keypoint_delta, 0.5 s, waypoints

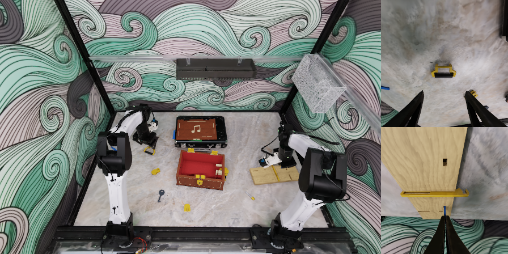R 458 814 450, 28 96 3, -11 0 99, 3. L -233 796 560, 0 100 -1, 93 0 -38, 74. Camera 871, 0 76 65, 100 0 0

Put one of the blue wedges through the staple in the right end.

R501465500498500504499500495 L500500500505500498496500502
